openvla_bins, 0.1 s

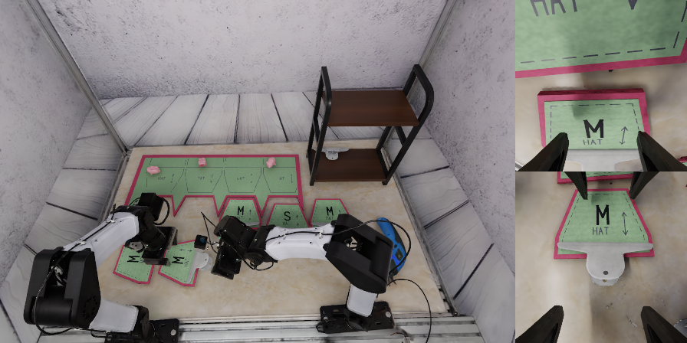R -123 271 842, -59 43 68, 14 -78 62, 73. L -283 265 886, 20 61 77, 12 -79 60, 64. Camera 892, -3 -62 -79

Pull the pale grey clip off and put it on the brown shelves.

128 128 128 128 129 128 213 128 128 128 128 128 128 187
